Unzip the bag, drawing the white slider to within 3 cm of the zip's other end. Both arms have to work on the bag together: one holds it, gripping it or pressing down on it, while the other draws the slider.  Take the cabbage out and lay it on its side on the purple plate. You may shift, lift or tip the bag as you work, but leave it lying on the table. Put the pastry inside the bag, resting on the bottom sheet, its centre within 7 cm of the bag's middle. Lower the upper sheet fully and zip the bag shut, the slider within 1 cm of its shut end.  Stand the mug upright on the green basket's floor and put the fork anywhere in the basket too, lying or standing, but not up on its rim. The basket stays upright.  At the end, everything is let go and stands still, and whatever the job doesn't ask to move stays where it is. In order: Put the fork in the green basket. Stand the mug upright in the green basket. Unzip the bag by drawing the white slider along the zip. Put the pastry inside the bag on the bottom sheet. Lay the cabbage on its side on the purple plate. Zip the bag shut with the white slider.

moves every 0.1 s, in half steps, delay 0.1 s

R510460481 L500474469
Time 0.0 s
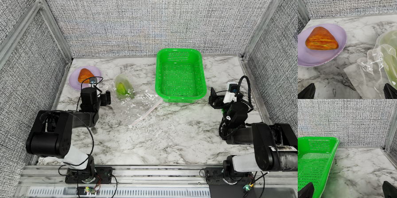C556 R583678382502506600600500498091 L428695393489544589599510507092

R523422462 L498448436
R533408446491506502493 L489448420495490497492
R537434445477510504493 L482466423488480492492
R537502448451514508486 L470522431471470488484
R543552445434518512490 L463558432461462486488
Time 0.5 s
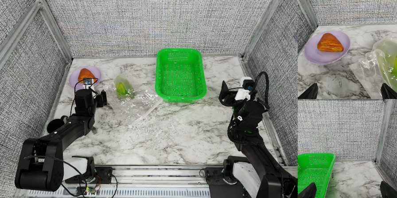C556 R589654372508498600600500492080 L426685382486543589599507513079

R547568438429522516485 L457558434463458484483
R548560433431524517490 L455542438467456483489
R548546427435526516485 L455528441473454484483
R547534423439526515490 L453520442476452484488
R532532441455518512495 L465510459484464487494
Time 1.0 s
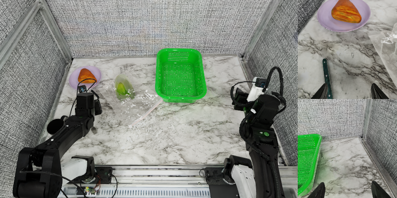C556 R600658361522533592597503476056 L420695371472563572594503534052

R526530444459516511490 L465510459485466489489
R521528448461514510490 L466508463487468490489
R525512449465516509494 L467504465487468490494
R518502463477512504500 L474498475490476495500
R514504467480510504490 L480492486496482498500
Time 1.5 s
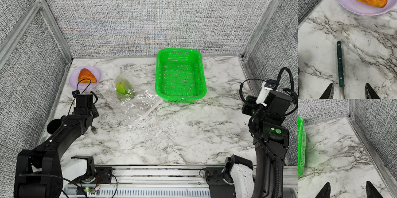C556 R605660353528551581594503466046 L416698365466572561588501548042

R512504468481508503490 L486492493497488500500
R515498471483508502495 L487488498500490500500
R515494474486508502500 L489486499501492502500
R512494477487506500500 L490486501501494502500
R513494478487506500500 L492488499
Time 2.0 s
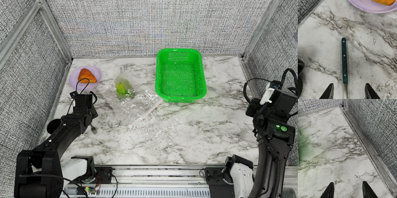C556 R607661348531560574592502460036 L414699364465573558586501551042

R512492480489506499500 L494492500
R510492481490506501500 L497496500
R507492486494504500500
R505492490
R502492493
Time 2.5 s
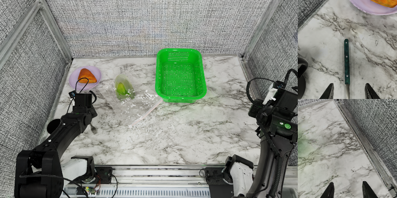C556 R609662346532565569590501457036 L413698363463573557585501553042

R502490496
R502490496
R503490497
R502492499
R502496499
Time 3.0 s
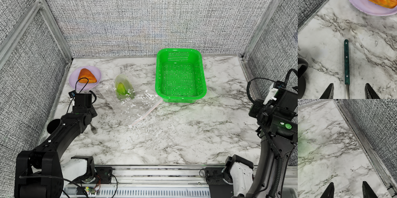C556 R609661345533565569590500457036 L413698364463573558585501553042

hold
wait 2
L491526511500498500500
L483548520500496500500
L482552518
L485558513500498500500
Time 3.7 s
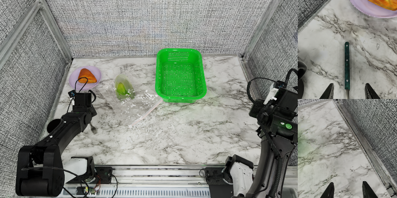C556 R609661345533565569590500457036 L411702366461573556583501556042

L489548515
L492548515503500500500
L496542511
L500536506
L501532502
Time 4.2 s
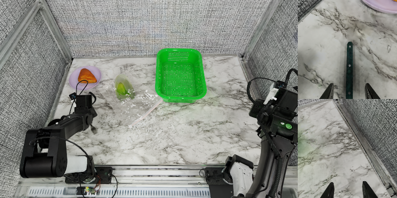C556 R609661345533565569590500457036 L409708368460572556582501557042

L500536497
L502536493
L501536492
L502534490
L502536490
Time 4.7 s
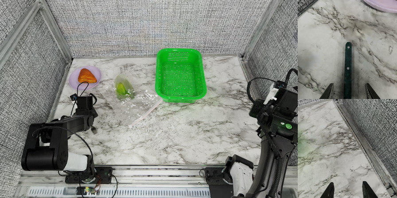C556 R609661345533565569590500457036 L409711369460571557582500558042

L501532489494504500494
L501526489494504500494
L502520487
L502522487494504500500
L504522486494504500500
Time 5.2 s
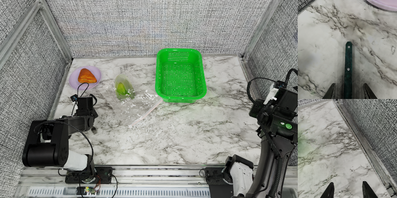C556 R609661345533565569590500457036 L409712370460571557582500558036

L504522486494504500500
L504520489494504500494
L503512495496502498494
L502504499499502498488
L500500500500500500488
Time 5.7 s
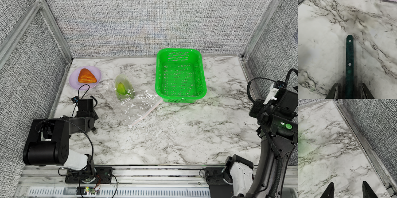C556 R609661345533565569590500457036 L409715368461573556583501556029

L500500500500500500488
L502500499500500500489
L502500499500500500491
L500500497500500500493
L500500497500500500494
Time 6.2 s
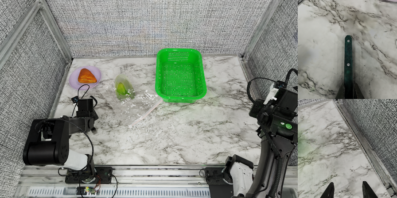C556 R609661345533565569590500457036 L409715368461573557583501556012

L500500497500500500495
L500502497500500500495
L500502497500500500504
hold
hold
hold
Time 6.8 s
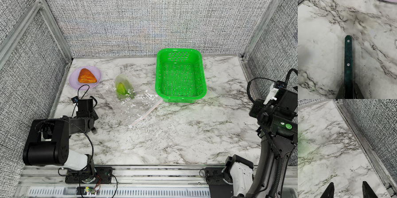C556 R609660345533565569590500457036 L409715368461572557583501556011

L500466497
L502430499
L500394503
L500374513
L507384508
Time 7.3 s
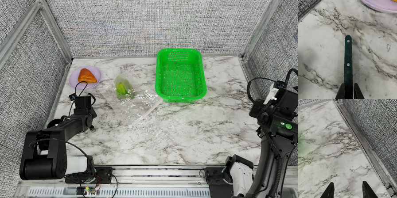C556 R609660345533565569590500457036 L409701369461570559583499556012

L516402500493502501500
L535426504493506501500
L553436515498510504500
L555446521501508504500
L557450530507506505500
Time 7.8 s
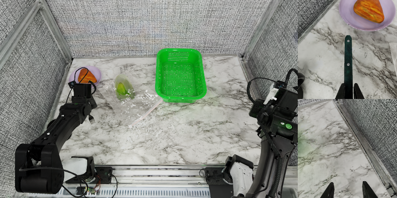C556 R609660345533565569590500457036 L416688371465571561587500550012

L558450537510506505500
L563452543512508505500
L545456538511502504500
L547452539514502504500
L552450542514504504500
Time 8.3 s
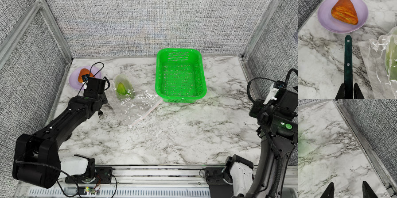C556 R609660345533565569590500457036 L429684377470569565591502541012

L566446549517508504500
L549452542515504503500
L552454542515502503500
L557452548517502501500
L574448555520506502500
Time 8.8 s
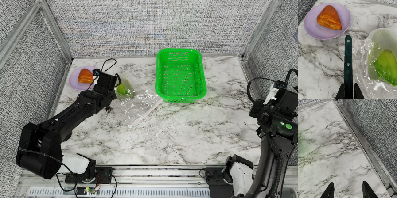C556 R609660345533565569590500457036 L442680383474566570595504532012

L556454547518504500500
L556456547518502500500
L561458550520502499500
L579456559520506499500
L562460547519504497500
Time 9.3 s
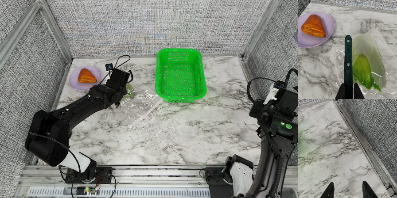C556 R609660345533565569590500457036 L456678390478563574597505524012

L560462549519502497500
L564464550519502497500
L582466556519504497500
L567468548517502496500
L566468546517502496500
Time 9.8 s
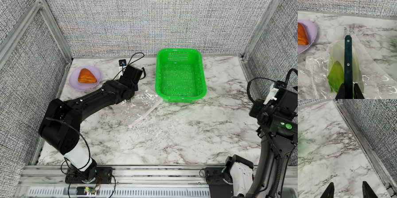C556 R609660345533565569590500457036 L468678396482561578598504519012

L566468549517500496500
L582470556517502496500
L567472545516502497500
L566474543516502497500
L569472546516502497500
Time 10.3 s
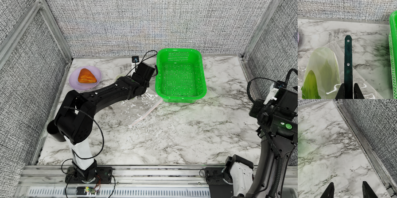C556 R609660345533565569590500457036 L481678403486558580599504514012

L584472555517504496500
L569476544515504495500
L568478542514504498500
L570476545514504498500
L587476552516506497500
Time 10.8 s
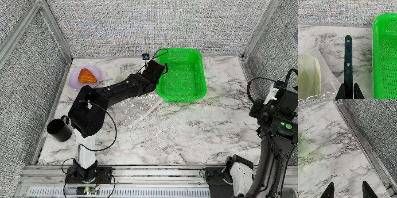C556 R609660345533565569590500457036 L495679411491554583599502510012

L569480538513504500500
L568482537513506500500
L570480542513504500500
L578478549513506500500
L567484538511504501500
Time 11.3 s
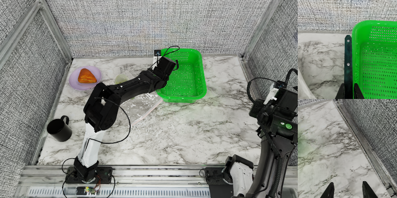C556 R609660345533565569590500457036 L510678419496550586600500504012

L555492527508504503500
L546494523507504505500
L542490525508502503500
L538490520507502502500
L533492517505502503500
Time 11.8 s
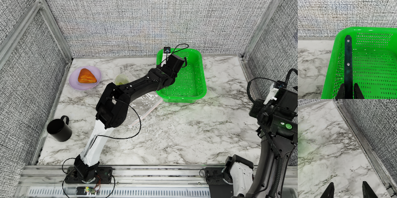C556 R609660345533565569590500457036 L519679423499548588600501500012

L529490515
L525492513
L522494510
L523496509504500502500
L523496509
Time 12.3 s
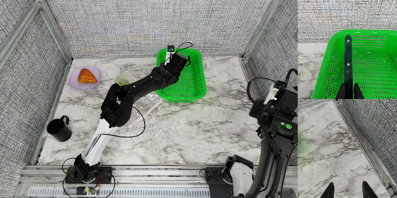C556 R609660345533565569590500457036 L523678425500547588600501499012

L519494507
L514494507
L508492503
L507490505
L507492505
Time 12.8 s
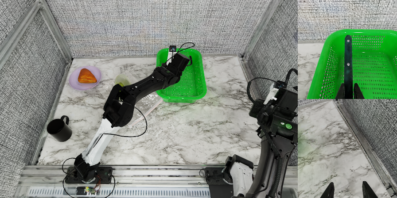C556 R609660345533565569590500457036 L525679426501547588600501498012

L507490505
L505494503
hold
hold
hold
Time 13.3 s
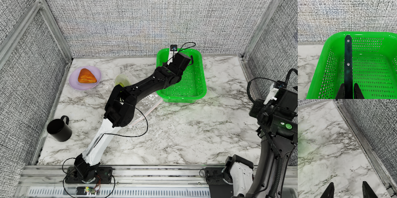C556 R609660345533565569590500457036 L526678426500545589600502499012

hold
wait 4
L517524504
L533550508500502500500
L535556507
L528574502489510502500
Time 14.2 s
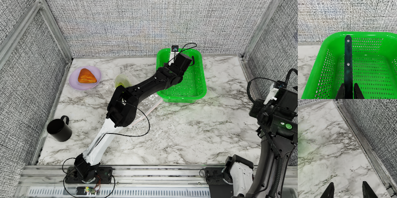C556 R609660345533565569590500457036 L529684428500546589600503499012

L521572500483514499500
L515544503486514496500
L514550501482518494500
L507556502479520497500
L503566503476522500500
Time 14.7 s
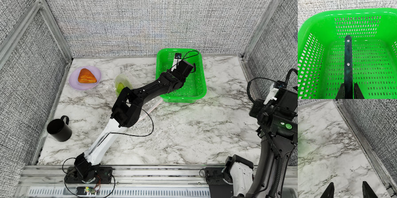C556 R609660345533565569590500457036 L532694426505553585600503491012

L497568503479518500500
L499564498482514500500
L502554496486512499500
L502548493487510500500
L499542496490508501500
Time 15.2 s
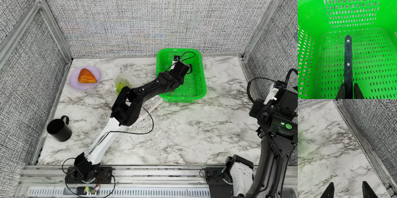C556 R609660345533565569590500457036 L532702427512560579599502484012

L497540497492506499500
L494538500494504500500
L494540500
L494540502
L495536504
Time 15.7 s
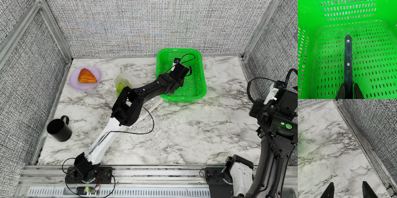C556 R609660345533565569590500457036 L533706426513562577598503482012

L495528504497502497522
L495520504497502497522
L495516504497502497514
L496518501
L494518502
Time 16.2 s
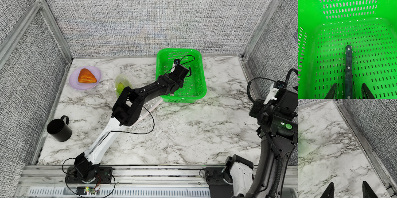C556 R609660345533565569590500457036 L533708426513562578598502481032

L494518500
L497512500
L499506498
hold
hold
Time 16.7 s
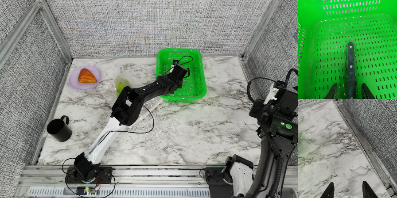C556 R609660345533565569590500457036 L532711427514563576598501481032

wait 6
L502496499
L502496499
hold
L499460490
L497422481
L494388468
L490352461
L492332441505498496500
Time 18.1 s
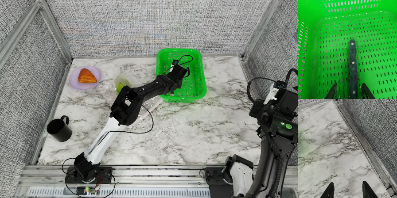C556 R609660345533565569590500457036 L530707425513565575598503480032

L489336423505498496500
L469366411
L449392409
L428424428501494502512
L418442444504494499512
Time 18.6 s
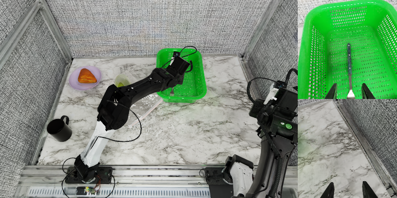C556 R609660345533565569590500457036 L527682410516563576597502478035

L415452457507494496507
L417452468510494494511
L417446476513494491511
L419444480515496490506
L441446487513498491500
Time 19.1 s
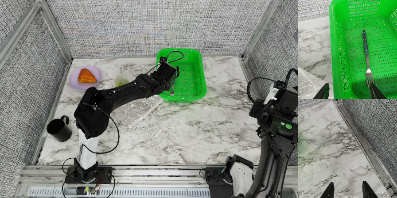C556 R609660345533565569590500457036 L508680399512564576598505481054

L446448486513500491510
L442454481512502490510
L427462470509502492506
L443458480509502492500
L448454482511502491510
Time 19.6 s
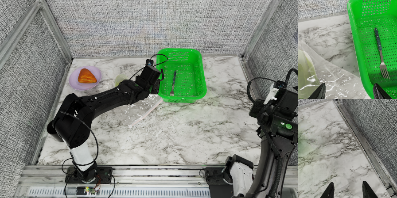C556 R609660345533565569590500457036 L495677394512562578598504482064

L445462479512502492510
L429470469509502495506
L445468479509502495500
L449464478510502494510
L445468473509502492510
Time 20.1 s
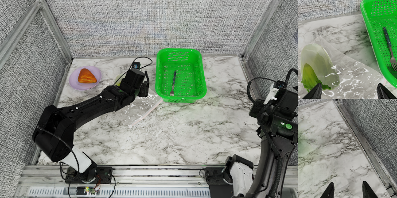C556 R609660345533565569590500457036 L482673389512559580598503483078

L429478463506502495506
L447474475506502495500
L451474473509502495508
L449484468506502498508
L430492458506502498505
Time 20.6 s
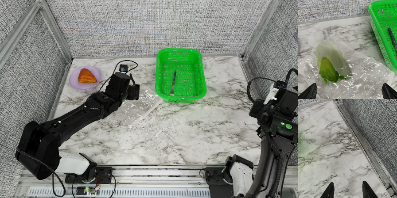C556 R609660345533565569590500457036 L469673382512557581599502484091

L448484470505502496500
L451486468505502496500
L452494462
L433504449500500500500
L451498461
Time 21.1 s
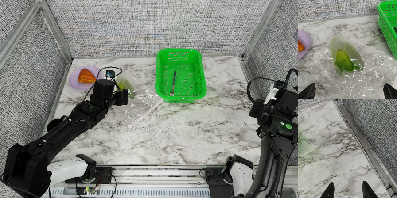C556 R609660345533565569590500457036 L455672376511554584599501487091

L455500460
L452508457498502501500
L435516445
L456508458497502500500
L461508457497502500500
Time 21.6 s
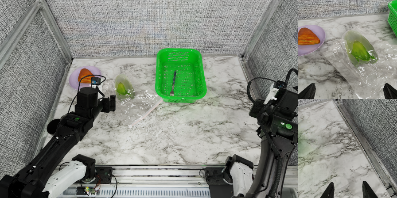C556 R609660345533565569590500457036 L443671369507552585600501491091

L457516453
L444522440496502501500
L460512453
L471514454497506500500
L467518452496506498500
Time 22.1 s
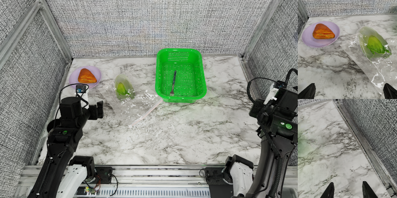C556 R609660345533565569590500457036 L431672361503550587600502496091

L448524442495502497500
L469516455496506498500
L481514456497514497500
L484520453495516497500
L462518443497510497500
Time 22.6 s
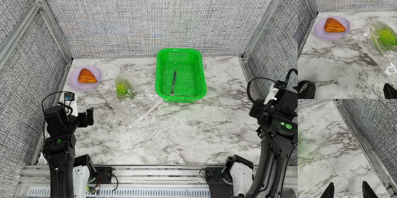C556 R609660345533565569590500457036 L419674352497551586600502502091

L489512459500516497500
L497510463503522497500
L496508461505524496500
L468508451505514496500
L491498468506518498500
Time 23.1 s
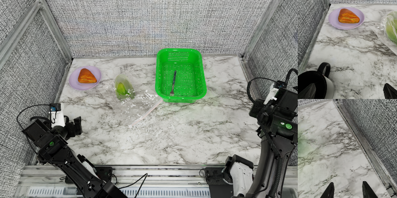C556 R609660345533565569590500457036 L406679342492554584600501509091

L496484474511524501500
L489478472514522504500
L467480462514512504500
L484482475514514504500
L494478484514516507500
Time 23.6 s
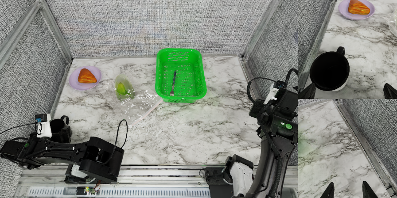C556 R609660345533565569590500457036 L395683333493556583599497511091

L495474488514514507500
L488474486514508504500
L488476489513506502500
L495476494511506501500
L497472497513504502500
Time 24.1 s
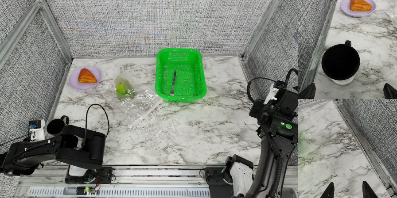C556 R609660345533565569590500457036 L391685328495555583600500506091

L499472498513502500500
L499474498513500497500
L497472500512500495500
L496472498513500494500
L500472503513500494500
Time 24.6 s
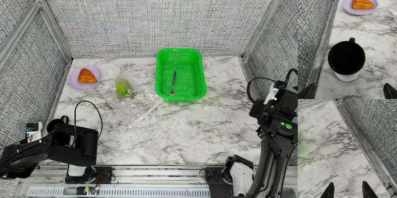C556 R609660345533565569590500457036 L388685325494555583600503506091

L505474506513500494500
L511472509513500494500
L511470509513500494500
L511472509513500494500
L511472509513500494500
